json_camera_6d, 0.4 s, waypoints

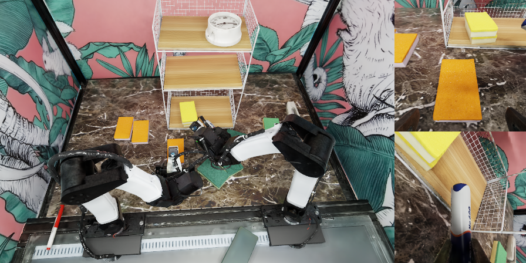R 78 3 921, 6 -42 91, 56 -74 -38, 21. L -80 112 868, -4 -53 85, 100 -4 2, 92. Camera 838, 0 -57 -82
{"right": {"position": [0.078, 0.003, 0.921], "rotation": [-0.828, -0.529, -0.187, 0.557, -0.738, -0.381], "gripper": 0.021}, "left": {"position": [-0.080, 0.112, 0.868], "rotation": [-0.027, -0.847, -0.532, 0.999, -0.044, 0.018], "gripper": 0.092}}

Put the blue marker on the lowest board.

{"right": {"position": [0.077, -0.001, 0.920], "rotation": [-0.822, -0.535, -0.194, 0.565, -0.725, -0.394], "gripper": 0.000}, "left": {"position": [-0.085, 0.113, 0.868], "rotation": [-0.010, -0.846, -0.533, 0.998, -0.041, 0.046], "gripper": 0.093}}
